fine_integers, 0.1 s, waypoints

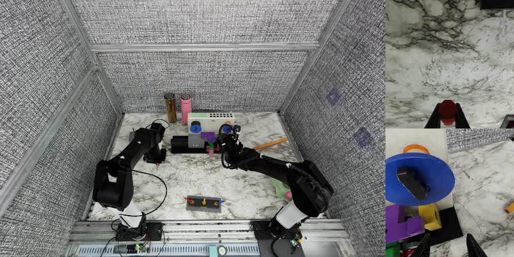R 390 -137 145, 82 -18 -55, -27 -96 -9, 41. L 298 246 99, 4 2 -100, -4 -100 -2, 16. Camera -118 64 887, 63 0 -78, -1 -100 -1
39012,-13748,14478,26792,-4399,14657,4103,29833,24617,9934,-31199,603,-563,1635

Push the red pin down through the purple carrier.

38767,-15821,14593,26370,-5740,14015,4220,30851,22459,9970,-31362,33,-934,0
